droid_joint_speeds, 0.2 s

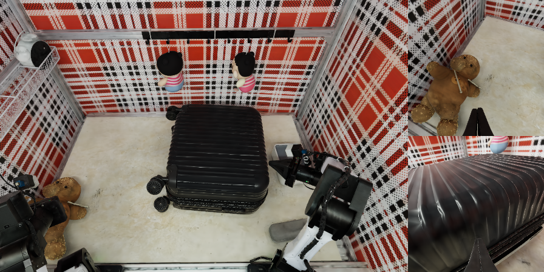R joints -32 102 62 -61 -79 -96, 331 -315 173, 50 84 -19, 85 -52 -10, 0. L joints 29 25 51 -64 4 2, 151 372 260, 71 33 -62, 42 -91 0, 0. Camera -122 -67 885, 64 0 -77, -1 -100 -1

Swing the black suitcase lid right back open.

[0.15, -0.01, -0.07, 0.42, 0.01, 0.43, 1.00, 0.00, 0.00, 0.00, 0.00, 0.00, 0.00, 1.00]
